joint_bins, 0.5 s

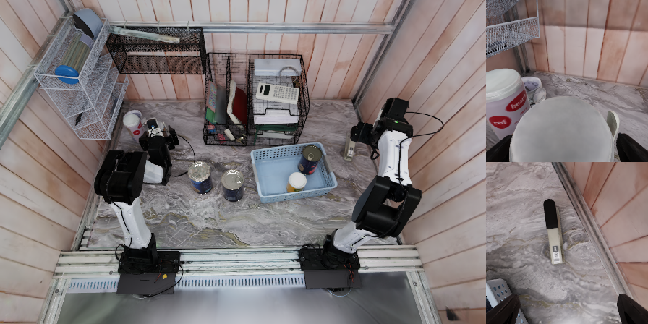R joints -24 89 79 -46 1 0, 363 -470 198, 50 -25 -83, -43 -90 1, 85. L joints -5 111 40 60 -22 -4, 480 322 112, 94 29 -16, 29 -96 -1, 87. Camera -189 0 948, 53 -2 -85, -2 -100 1

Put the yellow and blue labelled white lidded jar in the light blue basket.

128 128 128 128 128 128 255 128 128 128 128 128 128 149
